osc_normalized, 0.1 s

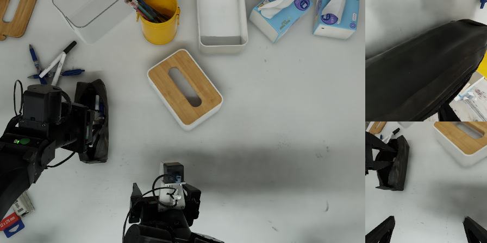R 189 42 125, 68 28 -68, 11 -95 -28, 88. L 345 189 70, 42 -40 -82, 86 -11 49, 28. Camera 153 6 868, 23 -2 -97, 0 -100 2

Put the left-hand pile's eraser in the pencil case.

[0.000, 0.000, 0.000, 0.000, 0.000, 0.000, -0.99, -0.007, 0.016, 0.053, 0.000, -0.005, -0.001, 0.37]
